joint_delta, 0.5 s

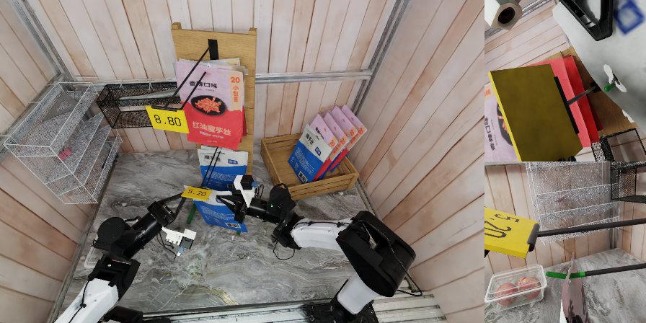R joints 38 93 39 60 -30 8, 304 32 250, 39 92 8, 92 -38 -11, 4. L joints -16 49 24 31 30 114, 277 136 300, 68 -72 9, 38 25 -89, 2. Camera -94 -9 858, 66 -4 -75, -8 -100 -1

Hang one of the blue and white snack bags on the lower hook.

R435565573500402510499 L538543506534591481501
